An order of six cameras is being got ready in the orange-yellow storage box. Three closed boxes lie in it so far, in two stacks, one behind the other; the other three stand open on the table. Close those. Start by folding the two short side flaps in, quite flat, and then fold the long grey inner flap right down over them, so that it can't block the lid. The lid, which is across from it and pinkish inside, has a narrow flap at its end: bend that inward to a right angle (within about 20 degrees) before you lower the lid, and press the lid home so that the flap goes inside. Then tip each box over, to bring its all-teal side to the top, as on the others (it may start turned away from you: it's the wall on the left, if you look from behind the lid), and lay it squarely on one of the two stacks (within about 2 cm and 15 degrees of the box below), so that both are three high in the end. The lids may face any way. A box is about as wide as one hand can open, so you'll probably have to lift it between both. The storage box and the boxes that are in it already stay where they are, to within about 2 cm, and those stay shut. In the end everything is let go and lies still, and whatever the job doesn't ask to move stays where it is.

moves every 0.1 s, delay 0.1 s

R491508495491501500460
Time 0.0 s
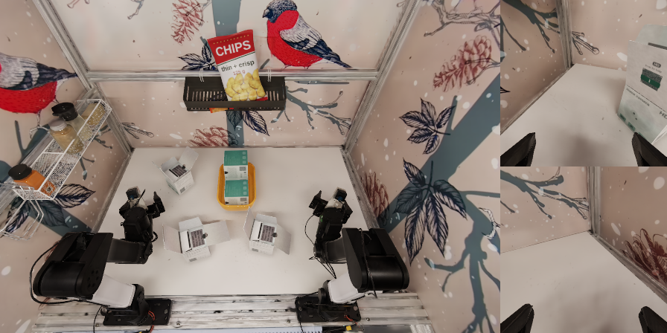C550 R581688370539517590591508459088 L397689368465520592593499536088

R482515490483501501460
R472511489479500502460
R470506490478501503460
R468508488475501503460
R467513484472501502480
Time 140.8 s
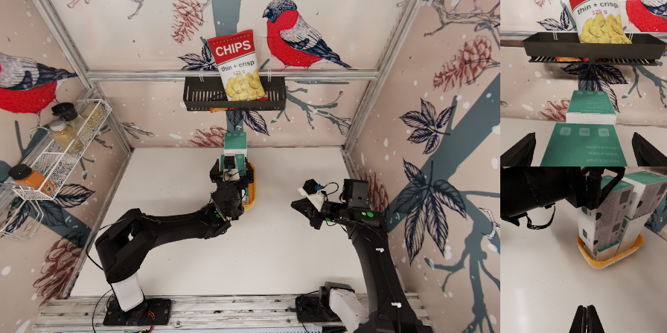C550 R533658344422542546550498587000 L485649380495493600600497505088

L502505500
hold
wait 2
R500500500500500500540 L501495500499500501500
R500500500500500500540 L501491500499500502500
R500500500500500500540 L500479500
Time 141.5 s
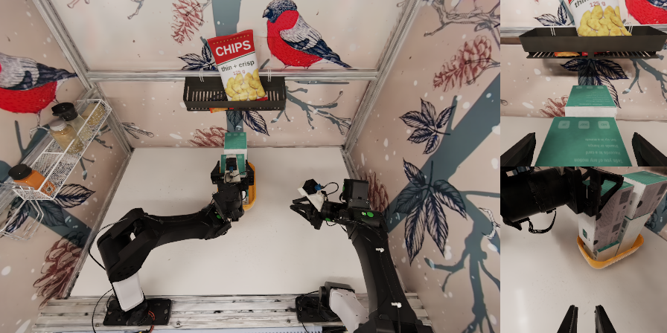C550 R533658344422542546550498587026 L486652380495495600600500505088

R500500500500500500540 L500466500
R500500500500500500540 L499454499
R500500500500500500522 L496444498502500497500
R500500500500500500506 L495441491503500496500
L494444486503500496500
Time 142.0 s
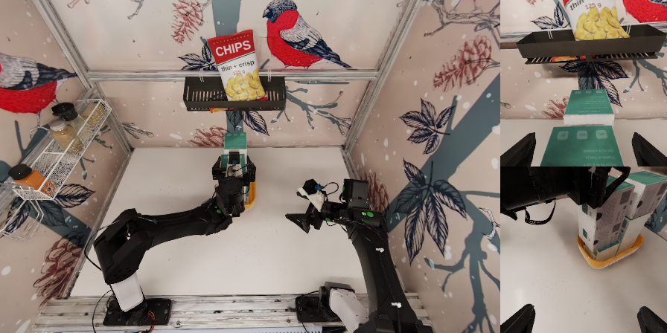C550 R533658344422542546550498587086 L487645381495498600600503505088

L484459477503500496500
L472470472503499497500
L467477473502498497500
L463482472502497498500
L466484473502498498500
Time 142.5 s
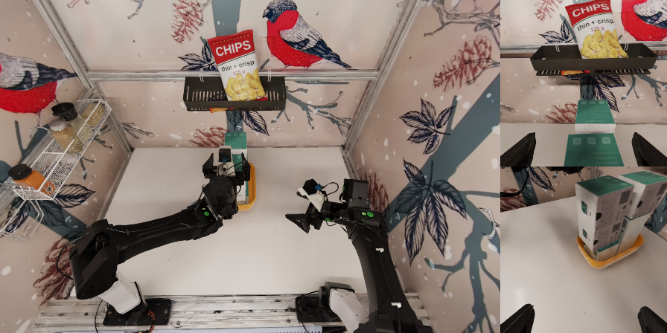C550 R533658344422542546550498587087 L482635373497496600600500503088

L467489474
L475488482
L478488485
L481490486
L481491485
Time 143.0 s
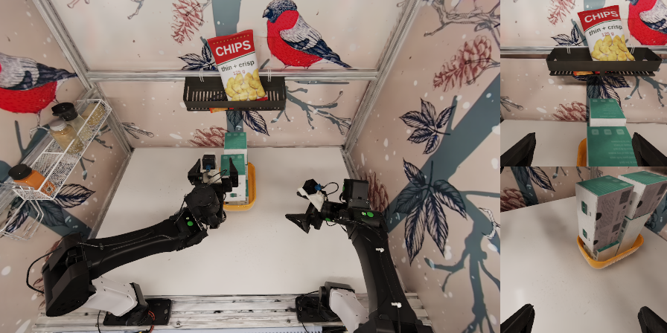C550 R533658344422542546550498587087 L473633365497496600600499503088

L482489486
L483488488
L484490490
L485491491
L485492491
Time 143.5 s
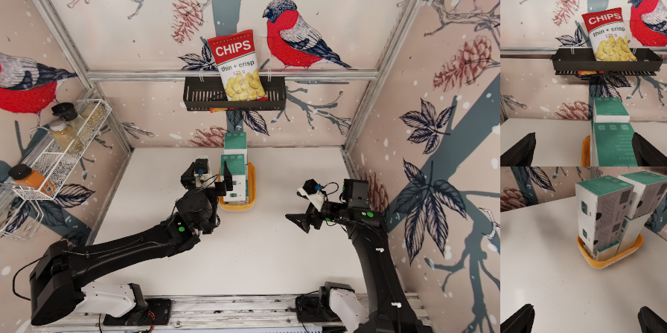C550 R533658344422542546550498587087 L470632361497495600600499503088

L486492490
L488492492
L490492494
L491493496
L491493496
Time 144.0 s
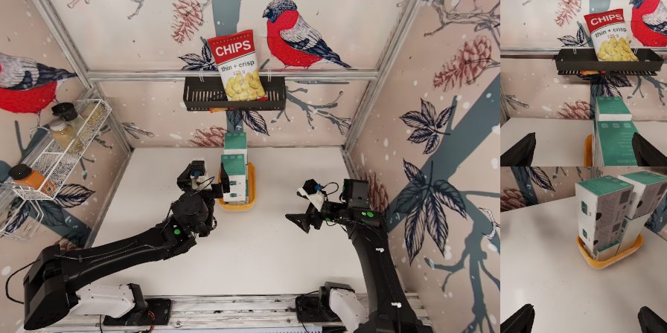C550 R533658344422542546550498587087 L468632360497496600600499503088

L491493496
L493493497
L496495498
L498499500
hold
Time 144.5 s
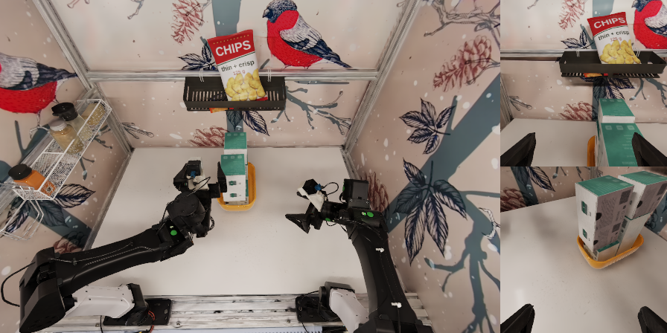C550 R533658344422542546550498587087 L466630359495495600600499504088

hold
hold
hold
hold
hold
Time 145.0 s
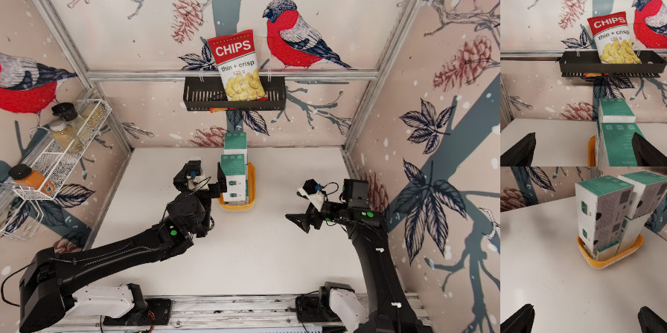C550 R533658344422542546550498587087 L466630359495495600600499505088

hold
hold
hold
hold
hold
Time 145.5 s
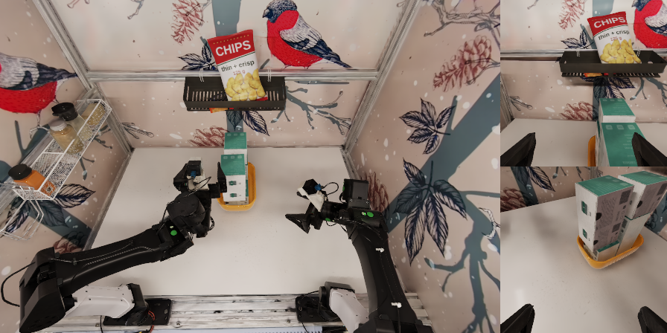C550 R533658344422542546550498587087 L466630359495495600600499505088

hold
hold
hold
hold
hold
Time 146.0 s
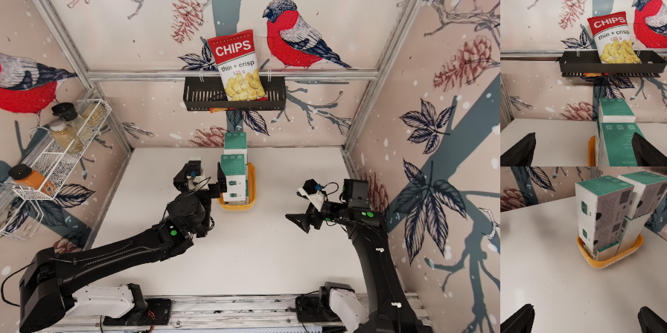C550 R533658344422542546550498587087 L466630359495495600600499505088

done
